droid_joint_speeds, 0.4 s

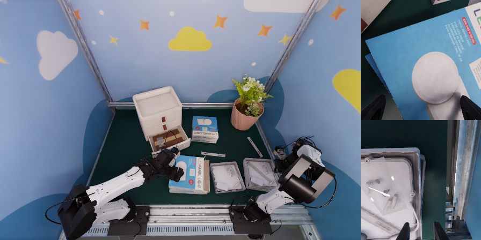R joints -46 95 66 -62 0 -41, 195 -509 78, -1 1 -100, -8 -100 -1, 29. L joints -47 66 39 -27 5 -21, 192 76 111, 33 -48 -81, -53 -81 26, 92. Camera -127 59 897, 65 -1 -76, 0 -100 1

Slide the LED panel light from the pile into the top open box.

[0.00, 0.03, -0.07, 0.09, 0.00, 0.00, 0.69, 0.00, 0.00, 0.00, 0.00, 0.00, 0.00, 0.00]
